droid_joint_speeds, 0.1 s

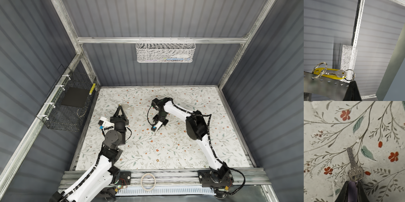R joints 39 142 122 -75 -19 -110, 319 26 17, -29 20 -94, 54 84 2, 14. L joints -29 42 22 35 -33 -92, 295 246 320, 97 8 21, -22 16 96, 2. Camera -104 78 900, 61 -1 -79, -2 -100 0

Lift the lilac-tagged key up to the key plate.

[0.00, -0.04, -0.10, 0.08, 0.01, 0.01, 0.84, 0.00, 0.00, 0.00, 0.00, 0.00, 0.00, 1.00]
